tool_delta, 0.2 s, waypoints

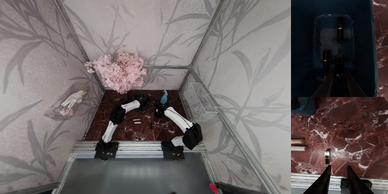R 140 755 369, -2 98 19, 100 1 8, 40. L -29 849 559, -3 87 49, 100 1 3, 19. Camera 899, 1 77 64, 100 -2 0

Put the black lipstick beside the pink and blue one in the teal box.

R492486519497501506501 L504503507499504499487
